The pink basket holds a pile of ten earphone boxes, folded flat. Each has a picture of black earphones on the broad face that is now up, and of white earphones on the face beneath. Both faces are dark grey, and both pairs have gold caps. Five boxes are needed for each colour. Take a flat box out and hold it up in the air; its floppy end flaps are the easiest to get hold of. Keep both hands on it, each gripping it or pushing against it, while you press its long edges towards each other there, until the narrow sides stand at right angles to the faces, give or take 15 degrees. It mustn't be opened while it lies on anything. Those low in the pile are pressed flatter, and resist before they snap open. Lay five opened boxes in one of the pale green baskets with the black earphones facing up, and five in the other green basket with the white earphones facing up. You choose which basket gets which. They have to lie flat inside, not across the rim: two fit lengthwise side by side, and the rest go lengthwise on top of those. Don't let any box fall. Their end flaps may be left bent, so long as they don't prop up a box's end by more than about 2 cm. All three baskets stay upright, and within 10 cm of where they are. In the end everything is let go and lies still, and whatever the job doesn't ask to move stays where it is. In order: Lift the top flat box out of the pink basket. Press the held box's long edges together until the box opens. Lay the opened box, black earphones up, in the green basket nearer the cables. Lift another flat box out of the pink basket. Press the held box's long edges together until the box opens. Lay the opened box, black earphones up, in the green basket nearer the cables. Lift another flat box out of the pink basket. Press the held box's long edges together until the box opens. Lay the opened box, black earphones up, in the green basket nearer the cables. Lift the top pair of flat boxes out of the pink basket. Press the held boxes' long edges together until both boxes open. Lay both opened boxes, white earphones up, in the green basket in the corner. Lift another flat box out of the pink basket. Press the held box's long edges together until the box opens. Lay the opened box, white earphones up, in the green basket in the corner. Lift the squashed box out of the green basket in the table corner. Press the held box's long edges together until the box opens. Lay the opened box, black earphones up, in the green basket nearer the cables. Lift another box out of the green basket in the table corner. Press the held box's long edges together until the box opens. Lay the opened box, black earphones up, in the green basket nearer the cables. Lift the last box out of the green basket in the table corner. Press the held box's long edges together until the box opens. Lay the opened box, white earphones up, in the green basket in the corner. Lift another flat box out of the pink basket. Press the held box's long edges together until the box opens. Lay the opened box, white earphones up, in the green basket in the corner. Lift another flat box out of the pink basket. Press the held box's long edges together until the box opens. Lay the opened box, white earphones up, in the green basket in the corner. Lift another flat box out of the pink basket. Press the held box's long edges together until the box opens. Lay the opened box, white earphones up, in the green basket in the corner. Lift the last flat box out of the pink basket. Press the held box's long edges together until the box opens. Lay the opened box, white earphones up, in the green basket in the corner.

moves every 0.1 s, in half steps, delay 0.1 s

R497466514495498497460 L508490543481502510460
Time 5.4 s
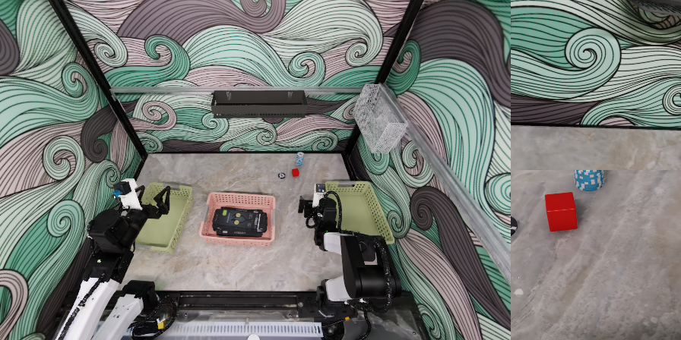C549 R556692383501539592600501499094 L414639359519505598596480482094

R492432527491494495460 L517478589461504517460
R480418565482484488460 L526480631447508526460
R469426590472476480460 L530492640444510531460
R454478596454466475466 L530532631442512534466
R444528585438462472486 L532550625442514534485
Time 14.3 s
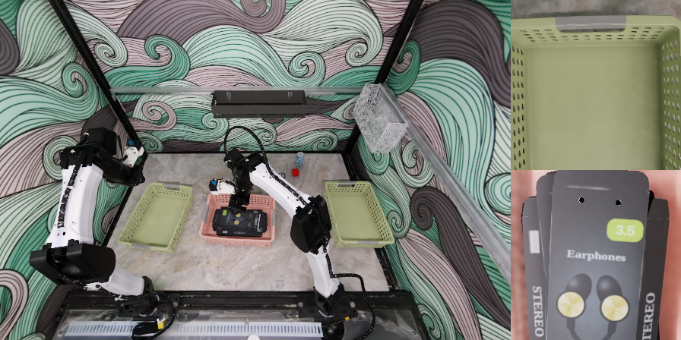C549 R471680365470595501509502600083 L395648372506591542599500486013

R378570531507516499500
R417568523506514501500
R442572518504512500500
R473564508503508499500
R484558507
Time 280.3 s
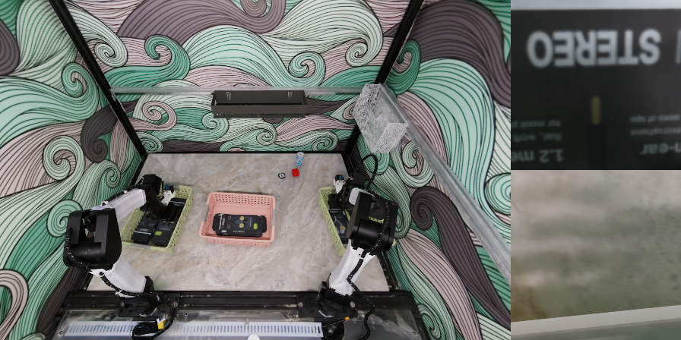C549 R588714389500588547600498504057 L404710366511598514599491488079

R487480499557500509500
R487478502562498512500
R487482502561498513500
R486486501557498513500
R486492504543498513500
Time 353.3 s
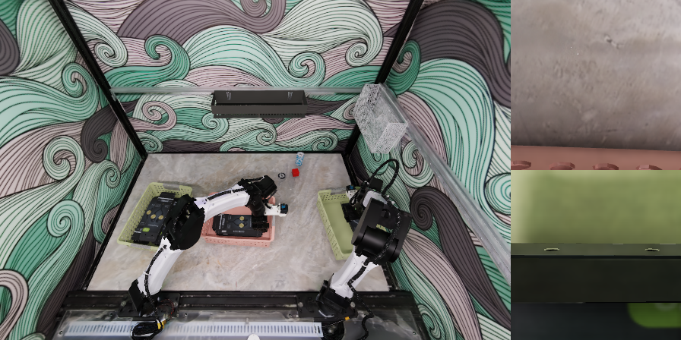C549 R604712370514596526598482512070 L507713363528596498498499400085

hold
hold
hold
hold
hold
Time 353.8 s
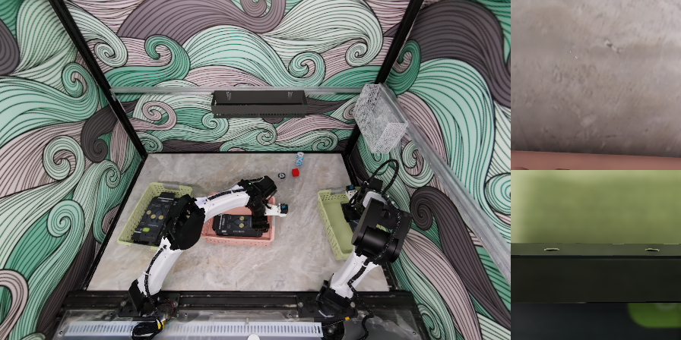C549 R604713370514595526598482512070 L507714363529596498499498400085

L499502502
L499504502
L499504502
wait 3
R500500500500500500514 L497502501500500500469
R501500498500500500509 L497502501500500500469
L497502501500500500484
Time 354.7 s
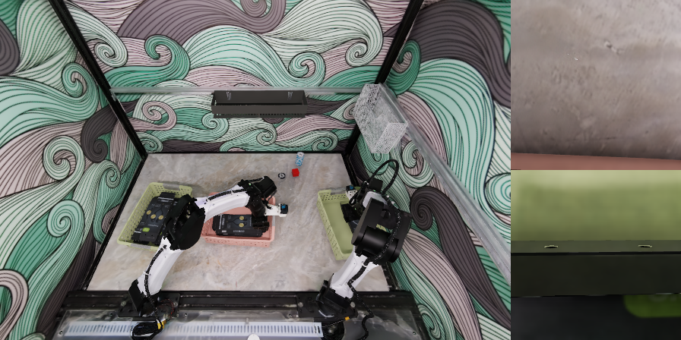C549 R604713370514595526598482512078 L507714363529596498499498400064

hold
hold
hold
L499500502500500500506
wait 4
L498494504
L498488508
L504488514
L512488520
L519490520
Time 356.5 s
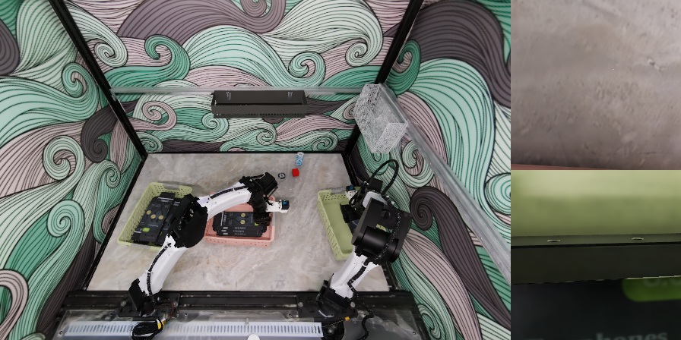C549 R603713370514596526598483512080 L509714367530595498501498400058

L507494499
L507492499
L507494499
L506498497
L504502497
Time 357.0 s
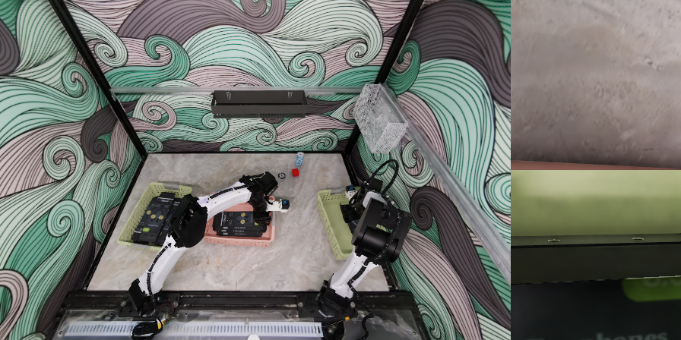C549 R603713370514596526598483512080 L509713367530595498501498400058

hold
hold
hold
hold
L503508499502500501514
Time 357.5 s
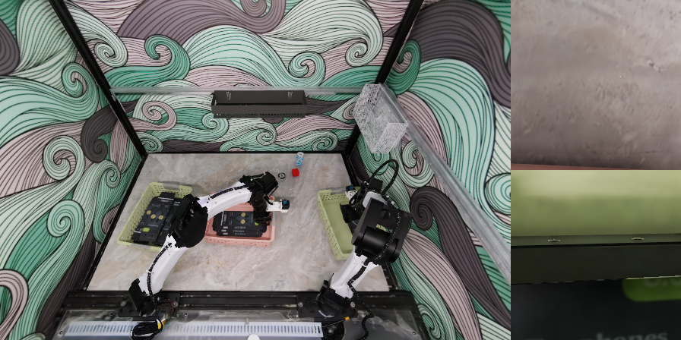C549 R603713370514596526598483512080 L509713367530595498500498400058

L504516500502500501511
L504514500500500500506
L503512499
L504506497
L504502500
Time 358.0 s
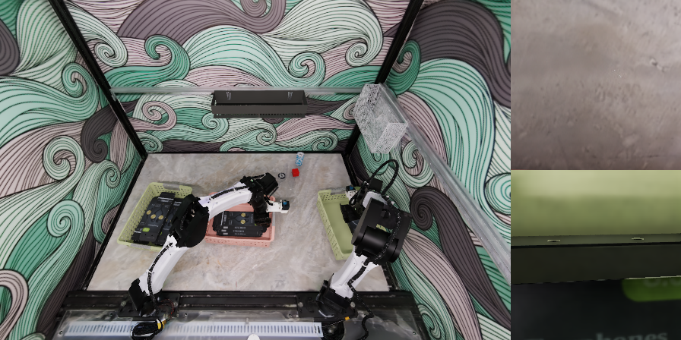C549 R603713370514596526598483512080 L509714367529596498500497400069

L504502500
L504502500
L503502499
L504502497
L500502496
L499502497
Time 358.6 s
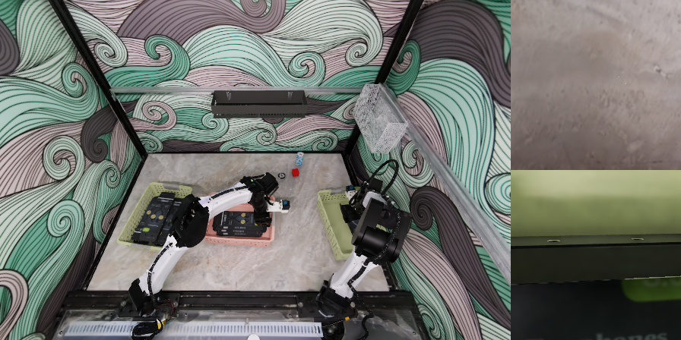C549 R603713370514596526598483512080 L510714367530595498500498400069

L497504496
L497504496
L497504496
hold
hold
hold
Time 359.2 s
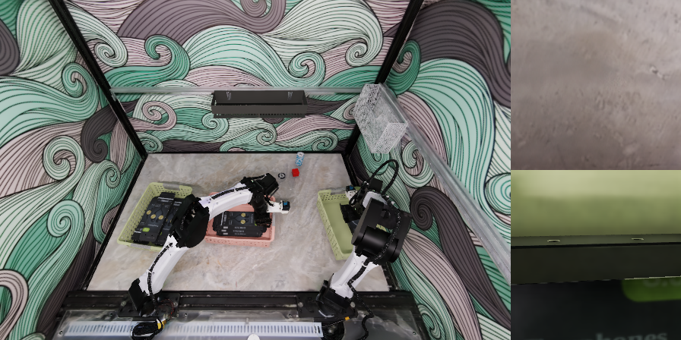C549 R603713370514596526598483512080 L510715367530595498500498400069

R497482501 L498498499500500500494
R497466501 L498498499500500500494
R496442500 L497470501501500494488
R496418503 L496440503501500487488
R494398503 L491392504503500474488
R485394498504500502500 L488344505503500461489
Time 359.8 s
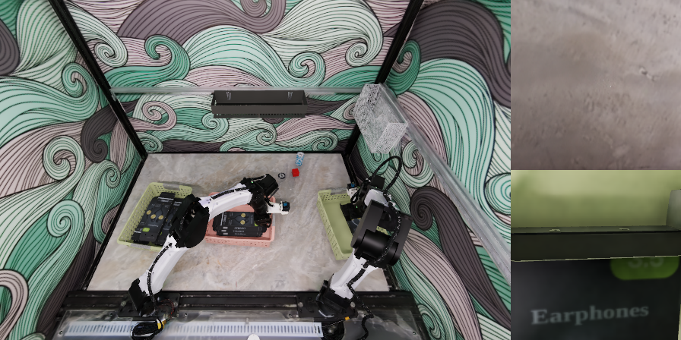C549 R603706370514595527598482512080 L510715366531595496499497400058

R466398488506502510500 L481300510504498447494
R449404476508502518500 L481276517507500438494
R427412467514502528500 L471278511505502437494
R413414463521502537500 L464292503504504438504
R404418458527502542500 L462302495503506440500
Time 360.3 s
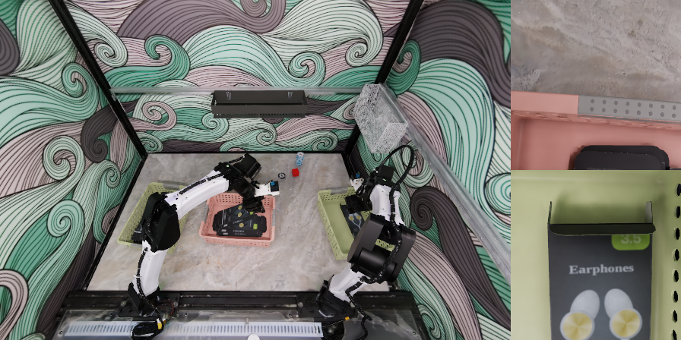C549 R598687368509593535598487511080 L504682368555583499503498400058

R396430452527500547500 L462304490502508439500
R391440449525500550500 L475302491502508439500
R393442450525498550500 L485298490501506436500
R393442450524498552500 L511320504494498437500
R391442449526496553500 L528342515485490437500
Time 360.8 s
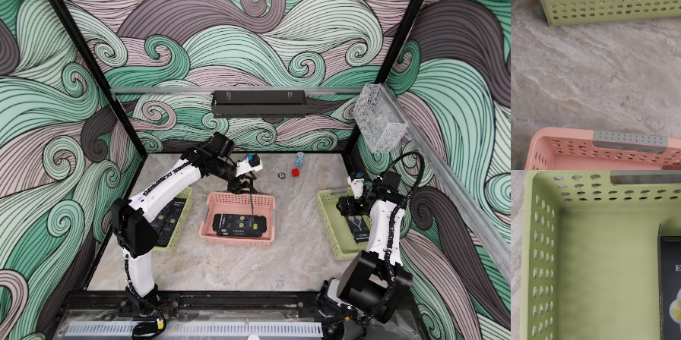C549 R580672360488584553599507512080 L497653370579562500503495400058

R391440453525494555500 L548378533475484438500
R390440455525492555500 L559402546466478438500
R391436462525490557500 L559424546458480440500
R389434466524486559500 L560436545452484442500
R389430466522482563500 L555436537452490442500
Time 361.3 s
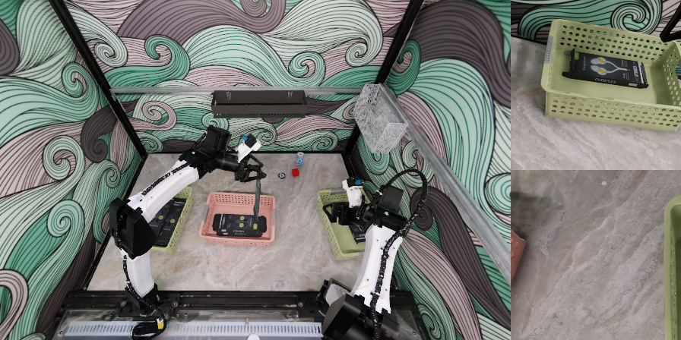C549 R561660351465565567593530520080 L505640376594535502513472405058

R390428464520478563500 L550440530451496443500
R392428456518472563500 L542444512449504447500
R394426448516470562500 L537442500449510447500
R401426439514466561500 L525442484452516451500
R404426431514462558500 L517446473454522452500
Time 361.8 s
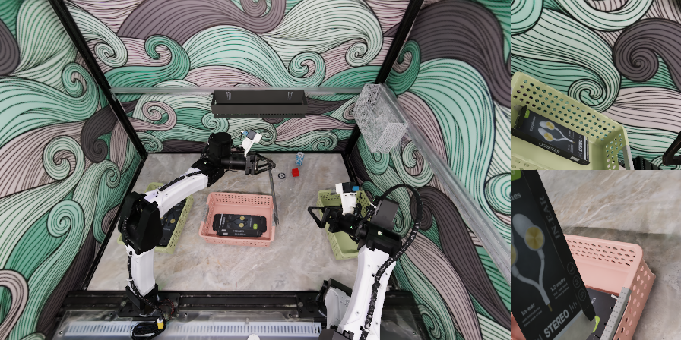C549 R543648343438539568576554537080 L514638381600509499505436423058

R433444452508472543500 L508450477470518463500
R461466472502480529500 L503452481487512474500
R484482491499490518500 L498454487500508484500
R494490499499494511500 L496462491505504487500
R496494503498496508500 L497470494508502490500
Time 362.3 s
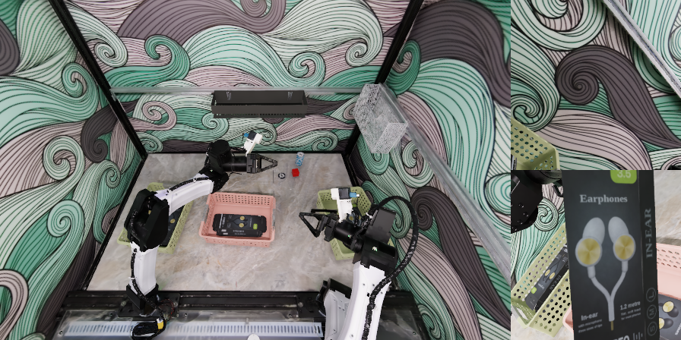C549 R533641335424522562559564549080 L516635379599493493490423437058

R497494501499496506500 L497476496507502492500
R499496502 L499482497507500495500
L498486499505500496500
L500490500
L500492500
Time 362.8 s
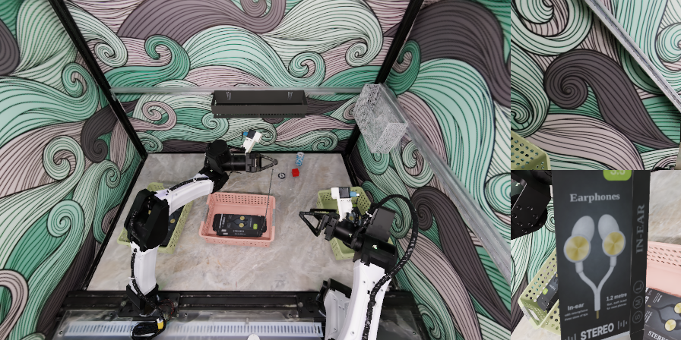C549 R532640335422520560555567550080 L515632378599490491486424436058

L499496502
hold
hold
R486504508501500498514
R473510515501500498513
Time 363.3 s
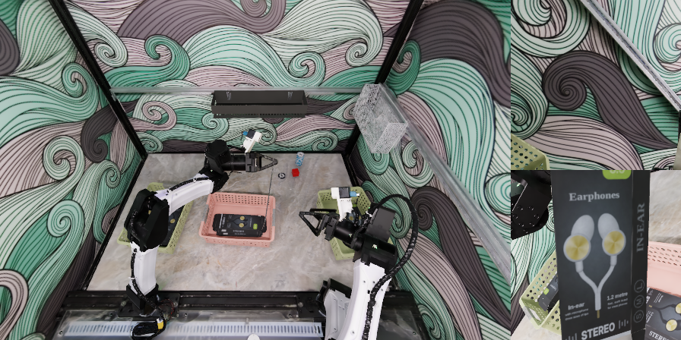C549 R532640335422520559555567550082 L515632378599489491486425436058

R455522532502500496508
R451524551502506496500
R441522575504512497500
R436520590507518499500
R439514599507526499500
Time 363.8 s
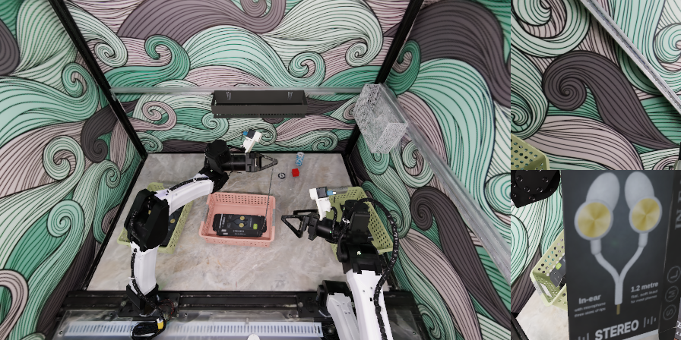C549 R518647337416523548550567555092 L515632378599489491486425436058

R448508602510532499500
R459498594513534498500
R469492586515532497500
R483492573513526501500
R491486561515520506500
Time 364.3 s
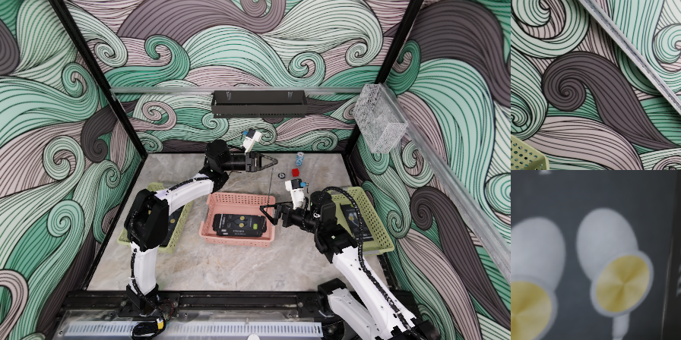C549 R505655350420529552556566549092 L515631378599489491486425435058

R499478547517508514500
R498478533516498520500
R496482520513490526500
R492482514512486527500
R490480510511486529500
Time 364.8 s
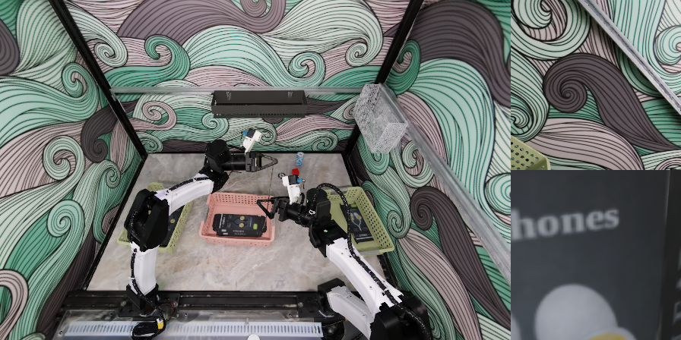C549 R502655355416520550549568554093 L515631378599489492486425435058

R491480509511484529500
R497482510508492523500
R501482510506498515500
R506484510504504509500
R509486509506508506500
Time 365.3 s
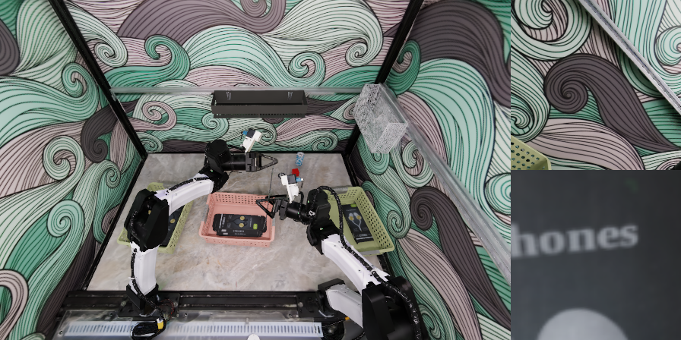C549 R500654356410508542534572560093 L515631378599489491486425435058

R507490508504508505500
R507494508503506504500
R505494507503506504500
R505496507504506502500
R503498506
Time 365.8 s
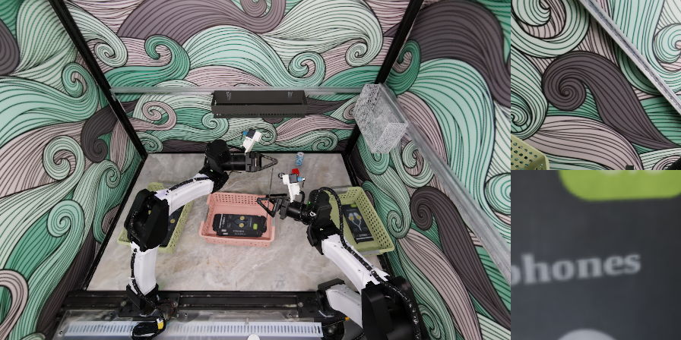C549 R500653356410506543533572561093 L515631378599489491486425435058

hold
hold
hold
hold
R501502498500498500495
R501502498499496502495
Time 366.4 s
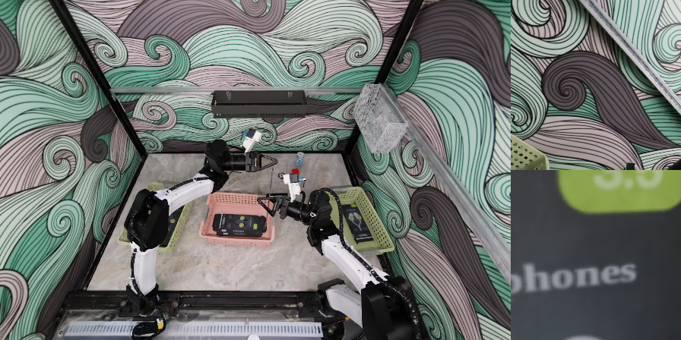C549 R501652357411505544534571561092 L515631378599489491486425435058

R502502496499492506492
R505506496499490511492
R506508497499486513492
R509508496500482516492
R510510499500482516492
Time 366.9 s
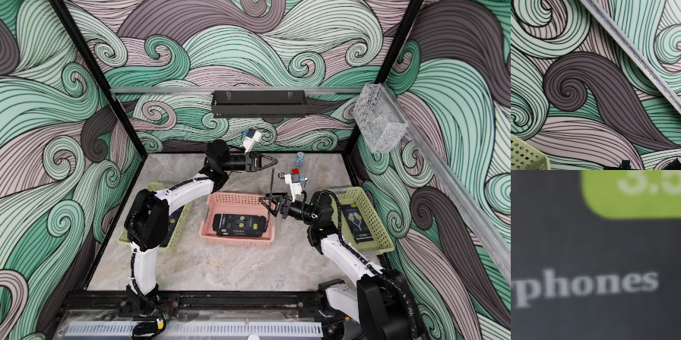C549 R501652356408499540527572564084 L515632378599489491486425435058

R509512500498482517492
R509510500498484515492
R506502494501484514492
R504498493501488510492 L500496496
R503500495497494505492 L500496496
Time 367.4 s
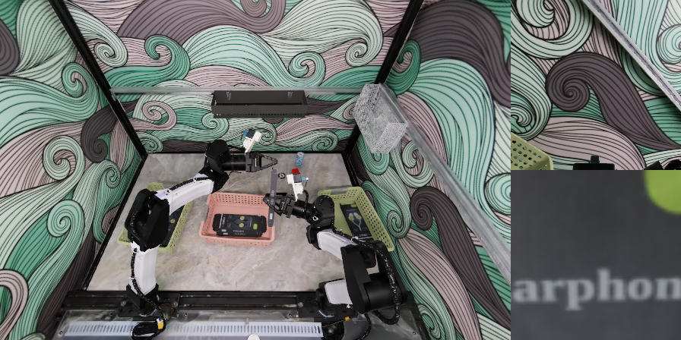C549 R503653357406489531514573567071 L515632378599490492487425435058

R501502494496494503492 L500496496
R499504493497494501495 L499496493
R498504492497494501495 L499496493
R497504494497496501506 L500496491
R497504494 L500496491
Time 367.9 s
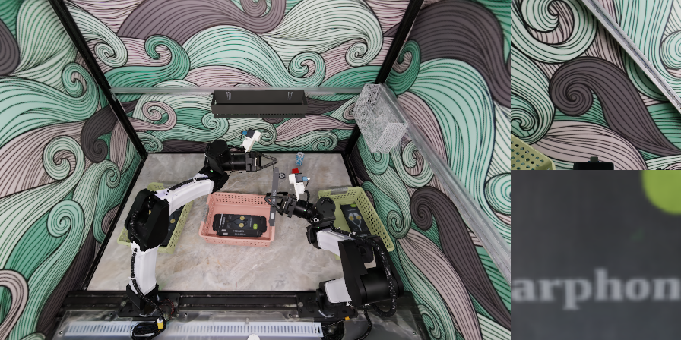C549 R504653358406487531512573567070 L515632379599490494488425435058

R497504494 L500494491
R497504496 L500494491
R497504496 L500494491
R497504496 L500496491
R497504496 L500496491
R497504496 L499496493
R499504497 L499494493
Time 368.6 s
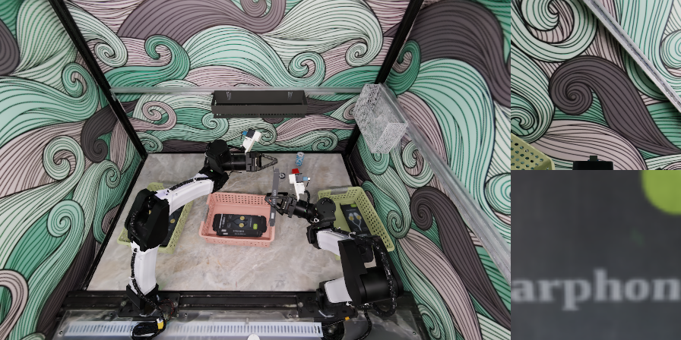C549 R504653358406487531512573567070 L515632379599490493488425436058

L501496494
L500494496
L499494497
L499494497
L501494498
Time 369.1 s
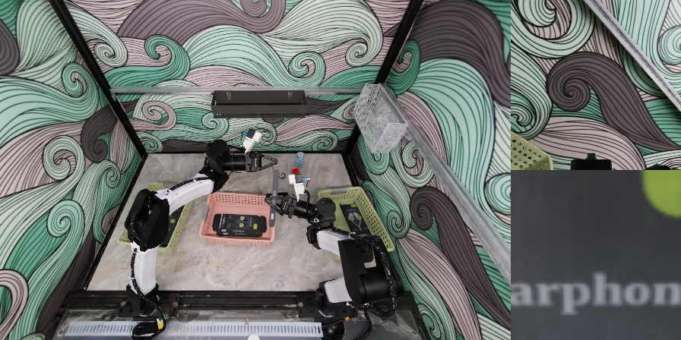C549 R504653357405487530511573567070 L515632378599490492487425436058

L500494500
L500494500
L500494500
L500494500
L500494500
L500496500
L500496500
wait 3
R501502503
R501502503
R499502502 L500496500500500500527
R499500502 L500494500500498500527
R527510492498502499500 L474500513504496502517
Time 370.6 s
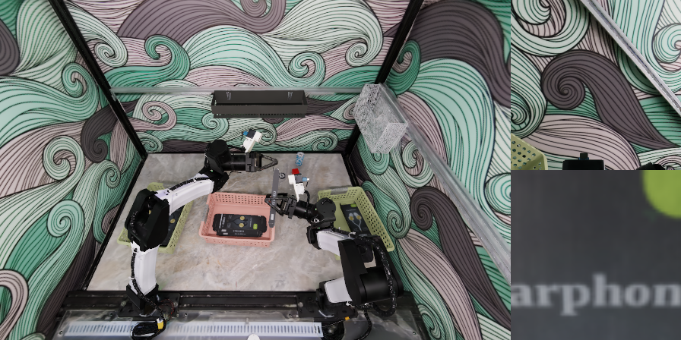C549 R504654357405487529511574567070 L516631377599489489485424437075

R555518483501506498500 L445510529505490503500
R574522518498520495500 L447524546509480509500
R577518559494532494500 L455534560515470515500
R574504598495540488500 L481550567524460527500
R574490623502546480500 L504590575523454540500
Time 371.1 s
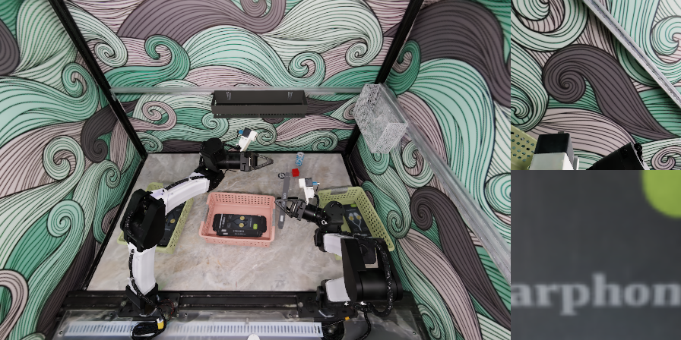C549 R514660360408493539519579558070 L511631378599491490487427433084

R582484632505550471500 L509626578524452556500
R590492627500552463500 L508648573524454568500
R596506608493550459500 L495660554526464581500
R601510595488546455500 L481666542527470588500
R605514574484540450500 L465674526526482594500
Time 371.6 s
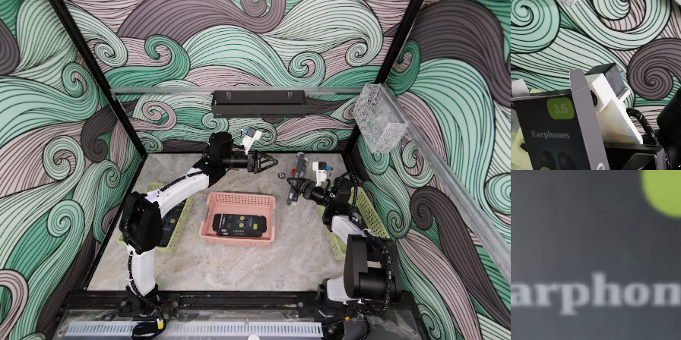C549 R530660382424510564546578543070 L514638385599513509515443420084

R608514562482536446500 L451684514524490600500
R609520538477530442500 L436688496520502605500
R610526520472524439500 L426692484518510608500
R613534494464516437500 L413694470513520608500
R614538476460508437500 L402692457511526609500
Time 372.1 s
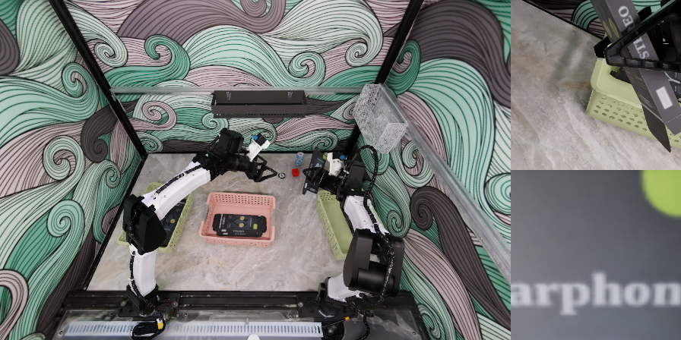C549 R551664393447542574574565516070 L511649384585549519536473411084

R612548443451498436500 L392682447507536607500
R609556419445488438500 L383670442504542605500
R599566388439476441500 L377658437501548601500
R590572367433464447500 L370652430498554599500
R573572344430452457500 L364642423492560596500
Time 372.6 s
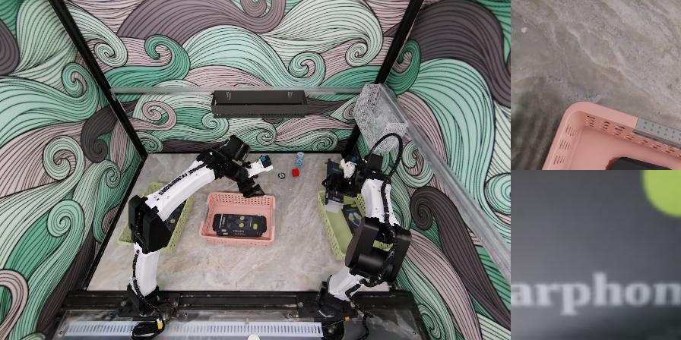C549 R572676382467579552592540497070 L500666375559580514524499403084

R561568332429444468500 L362634419489564594500
R537538379453454478500 L384614438485548576500
R520508431475466486500 L406594455483534559500
R509488475494478490500 L424582467481520547500
R506482497504484493500 L433578472482514540500
